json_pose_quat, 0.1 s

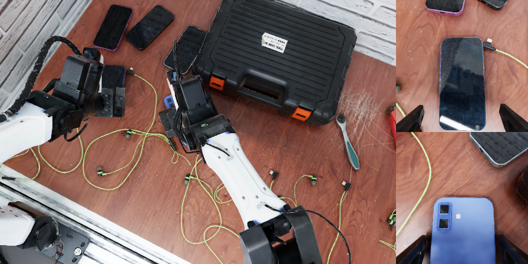R 406 152 14, 36 44 -82, 77 -64 0, 88. L 342 344 51, 49 20 -85, 35 -94 -2, 94. Camera 149 1 758, 28 12 -95, 42 -91 1
{"right": {"position": [0.406, 0.152, 0.014], "rotation": [0.129, -0.863, -0.406, -0.271], "gripper": 0.088}, "left": {"position": [0.342, 0.344, 0.051], "rotation": [0.059, -0.946, -0.170, -0.271], "gripper": 0.094}}

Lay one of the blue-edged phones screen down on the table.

{"right": {"position": [0.403, 0.148, 0.021], "rotation": [0.125, -0.866, -0.407, -0.262], "gripper": 0.089}, "left": {"position": [0.358, 0.350, 0.034], "rotation": [0.052, -0.942, -0.168, -0.285], "gripper": 0.095}}
